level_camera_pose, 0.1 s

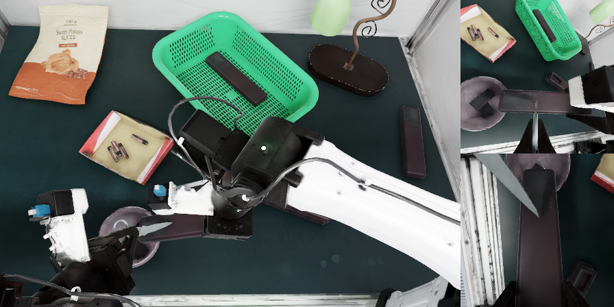R 2 555 173, -25 97 0, -1 0 100, 47. L -121 505 129, 35 57 74, 84 -54 2, 4. Camera 728, 4 88 47, 100 -5 0
R501639293475597500499500600047 L470626282535557574584446502004

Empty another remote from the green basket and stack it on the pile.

R501639293475597500499500600000 L471629282536557574583445502000
